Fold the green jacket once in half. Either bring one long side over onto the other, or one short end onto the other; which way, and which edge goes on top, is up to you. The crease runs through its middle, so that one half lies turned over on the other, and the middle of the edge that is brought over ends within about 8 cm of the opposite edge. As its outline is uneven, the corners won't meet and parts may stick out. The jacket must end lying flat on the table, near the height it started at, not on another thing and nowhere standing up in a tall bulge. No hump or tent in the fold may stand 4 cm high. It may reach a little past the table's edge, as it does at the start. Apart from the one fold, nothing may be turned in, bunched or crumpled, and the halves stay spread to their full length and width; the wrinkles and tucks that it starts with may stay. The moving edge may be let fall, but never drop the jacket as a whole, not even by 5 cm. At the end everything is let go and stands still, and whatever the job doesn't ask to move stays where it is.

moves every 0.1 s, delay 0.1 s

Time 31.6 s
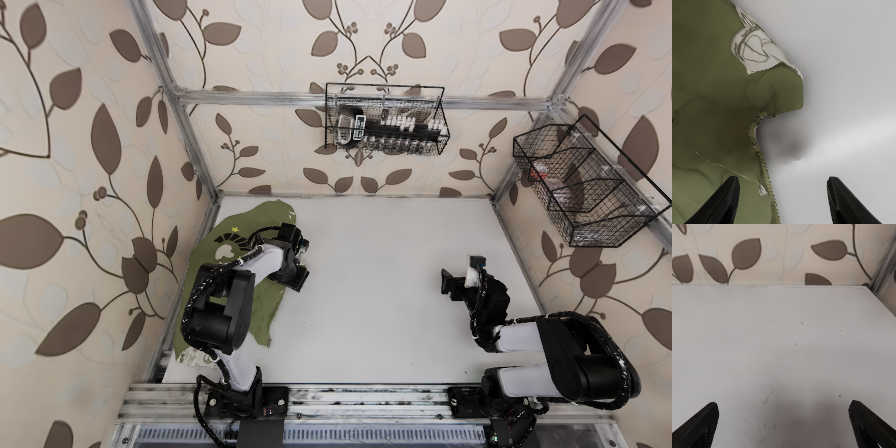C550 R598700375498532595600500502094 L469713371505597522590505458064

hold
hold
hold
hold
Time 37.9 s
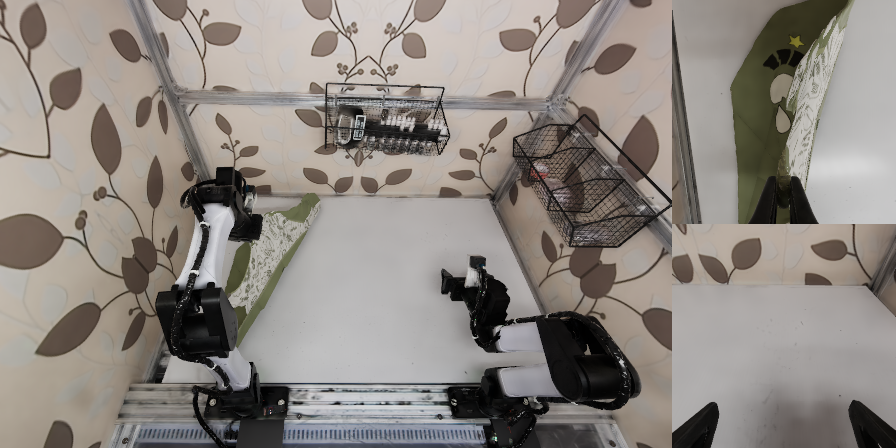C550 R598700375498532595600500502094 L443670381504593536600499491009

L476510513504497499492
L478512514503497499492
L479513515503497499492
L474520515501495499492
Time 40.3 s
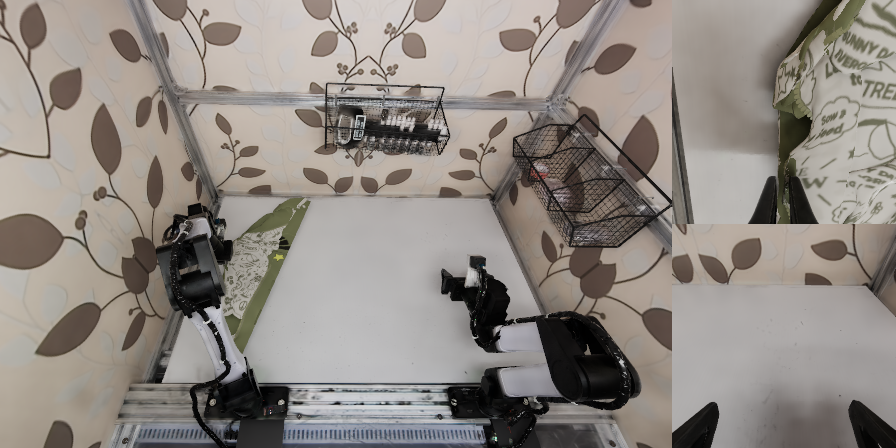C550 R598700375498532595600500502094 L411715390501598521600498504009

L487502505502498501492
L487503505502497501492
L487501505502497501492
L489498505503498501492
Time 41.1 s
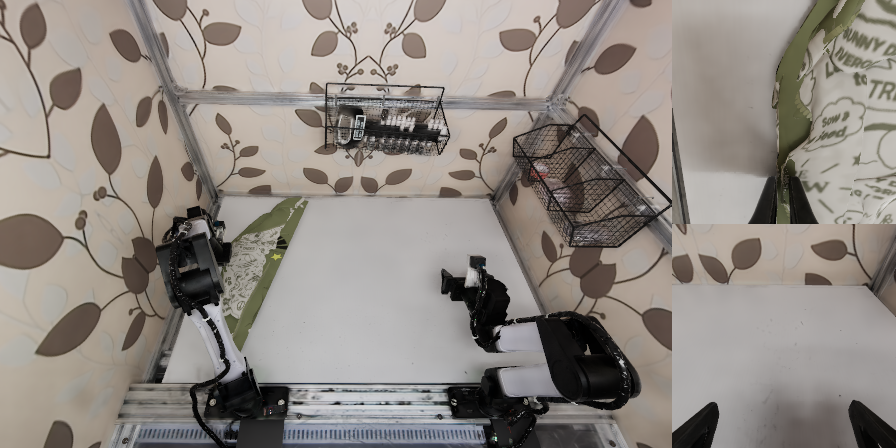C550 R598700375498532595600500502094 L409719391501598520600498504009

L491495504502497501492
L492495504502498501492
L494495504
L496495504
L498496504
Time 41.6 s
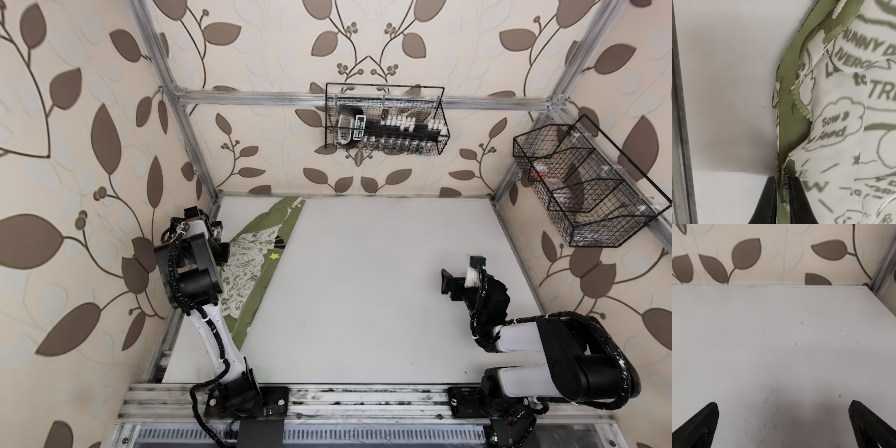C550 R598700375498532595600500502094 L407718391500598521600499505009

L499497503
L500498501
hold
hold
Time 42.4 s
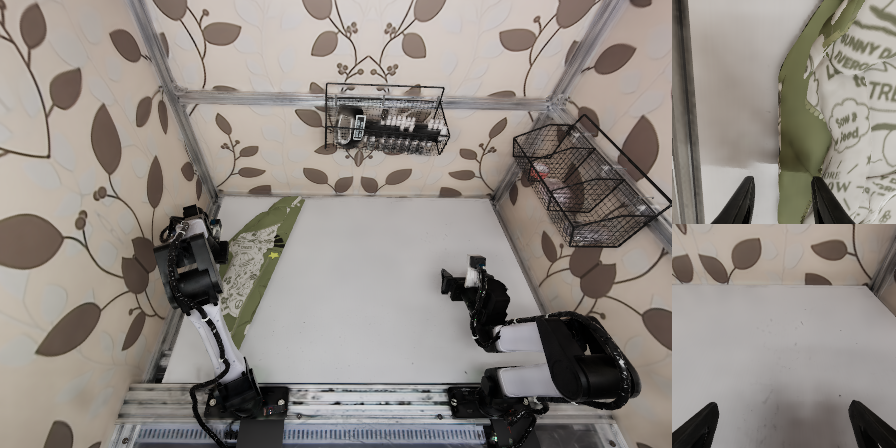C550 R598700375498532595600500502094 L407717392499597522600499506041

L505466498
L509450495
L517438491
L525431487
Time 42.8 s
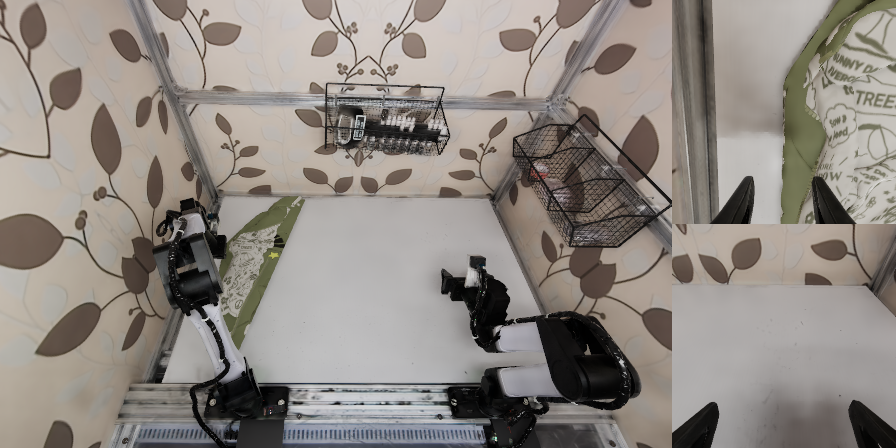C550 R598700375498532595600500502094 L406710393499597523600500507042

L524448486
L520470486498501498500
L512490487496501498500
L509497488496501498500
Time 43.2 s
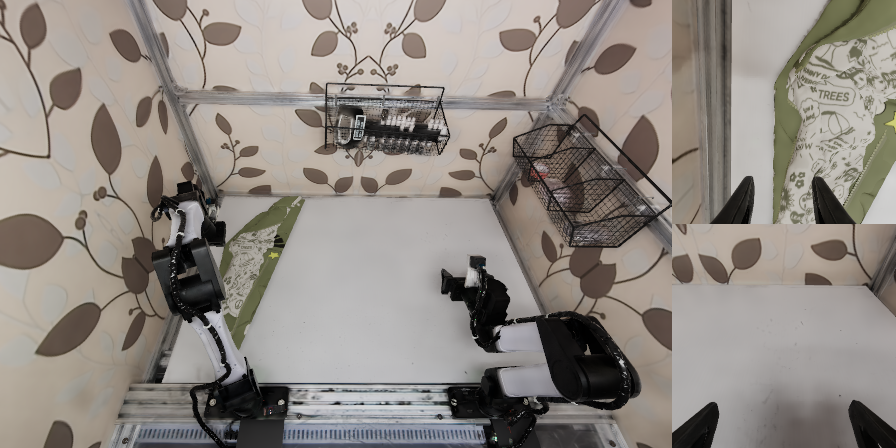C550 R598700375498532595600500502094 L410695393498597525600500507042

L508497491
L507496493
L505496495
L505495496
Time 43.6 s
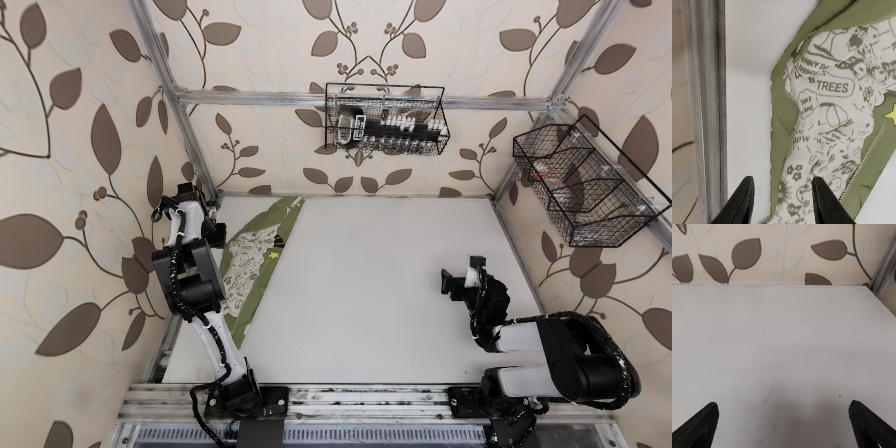C550 R598700375498532595600500502094 L410696391499598522600499507042

L504496498
L503497499
L502500499
L501502499
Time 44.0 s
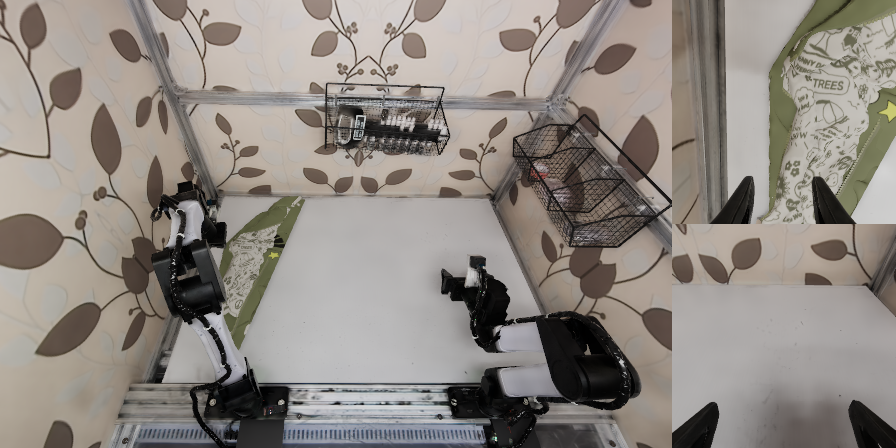C550 R598700375498532595600500502094 L411694391499597523600499507042

L501503499
L501502499
L501502500
hold
hold
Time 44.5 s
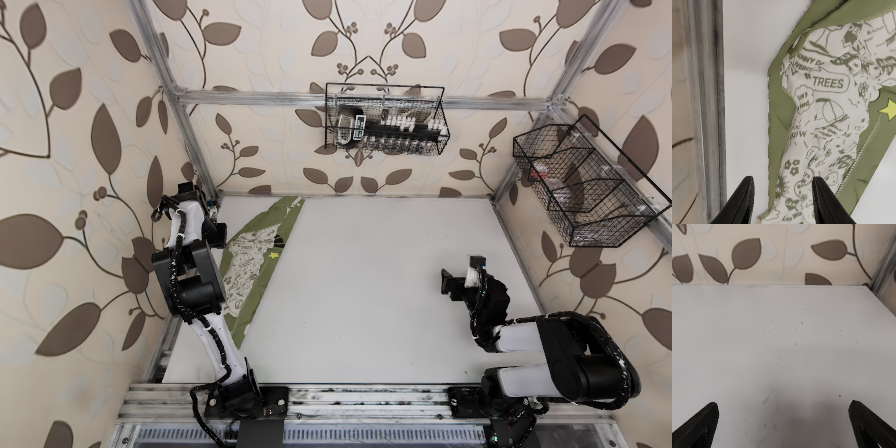C550 R598700375498532595600500502094 L411694390499598522600499507042

hold
hold
hold
hold
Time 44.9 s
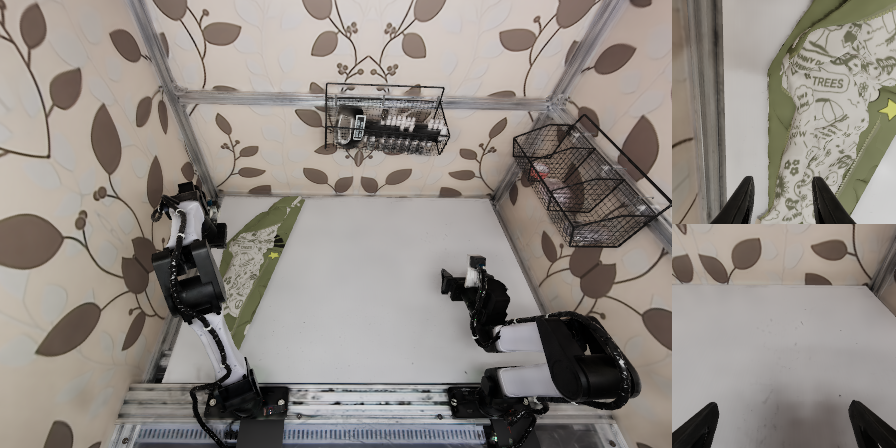C550 R598700375498532595600500502094 L412694390499598522600499506042

hold
hold
hold
hold
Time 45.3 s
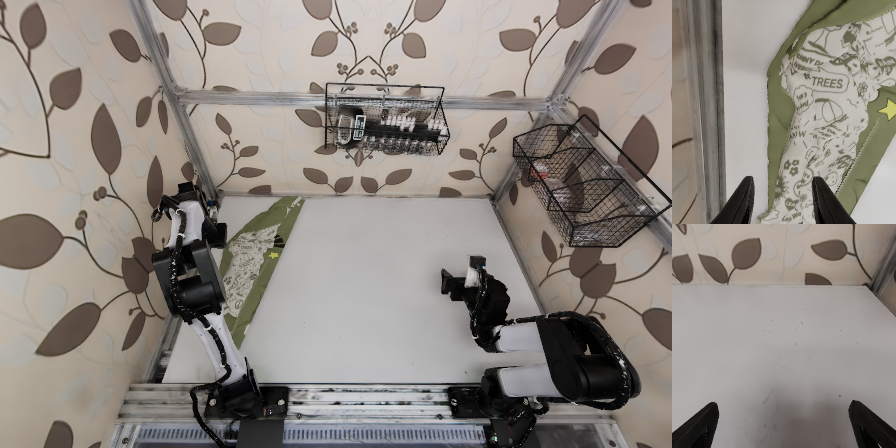C550 R598700375498532595600500502094 L412694390500598522600499506042

hold
hold
hold
hold
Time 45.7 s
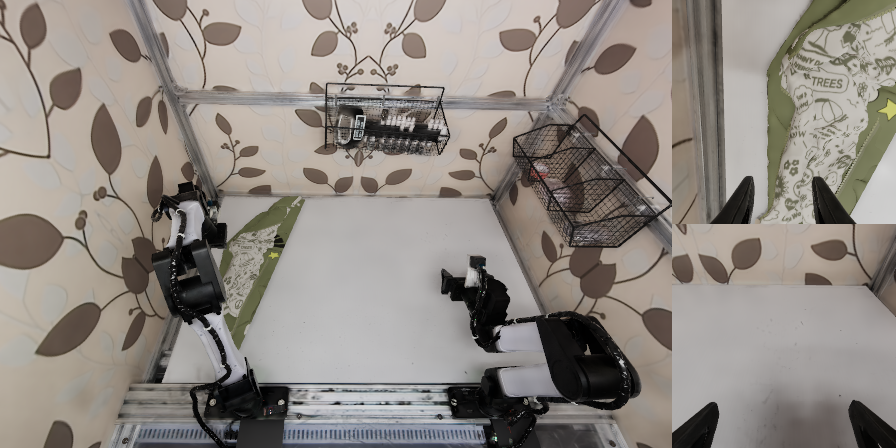C550 R598700375498532595600500502094 L412694390500598522600499506042

done
